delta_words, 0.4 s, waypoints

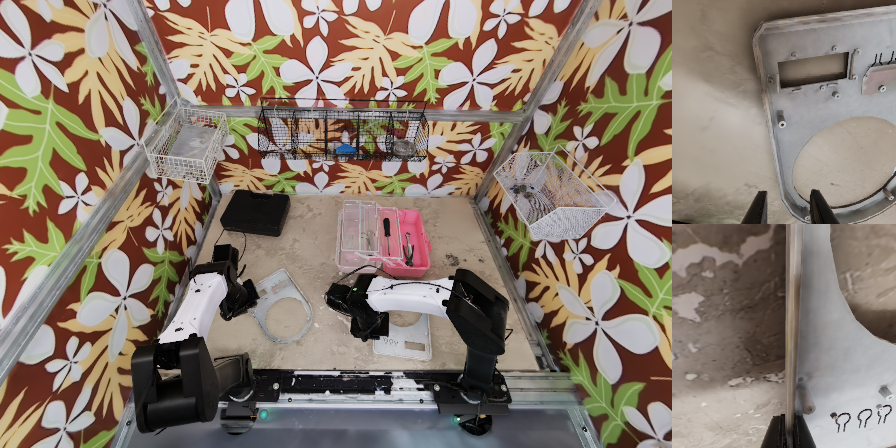R 121 824 256, 21 98 -8, 97 -22 -13, 2. L -246 783 322, 12 99 10, 85 -16 51, 27. Camera 865, 1 77 63, 100 -1 0

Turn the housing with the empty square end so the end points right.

R right 40 up 12 near 27 tipaway 2 ccw 36 tipleft 3 close 2 L right 8 down 4 near 11 tipnear 1 ccw 6 tipright 1 close 1
